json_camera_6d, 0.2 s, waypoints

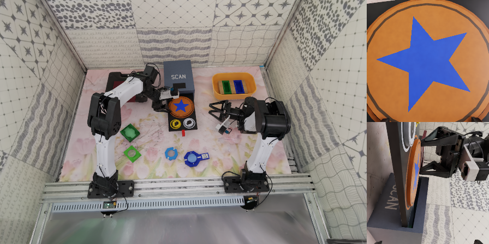R 141 -64 984, -96 -21 18, -9 -40 -91, 71. L -74 -87 1020, 62 40 68, -5 88 -48, 68. Camera 941, 0 -49 -87
{"right": {"position": [0.141, -0.064, 0.984], "rotation": [-0.269, 0.891, -0.364, -0.085, -0.399, -0.913], "gripper": 0.071}, "left": {"position": [-0.074, -0.087, 1.020], "rotation": [0.786, -0.262, -0.560, -0.047, 0.878, -0.477], "gripper": 0.068}}

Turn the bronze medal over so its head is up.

{"right": {"position": [0.141, -0.064, 0.983], "rotation": [-0.268, 0.892, -0.364, -0.085, -0.399, -0.913], "gripper": 0.071}, "left": {"position": [-0.059, -0.083, 1.023], "rotation": [0.788, -0.266, -0.555, -0.049, 0.872, -0.487], "gripper": 0.069}}
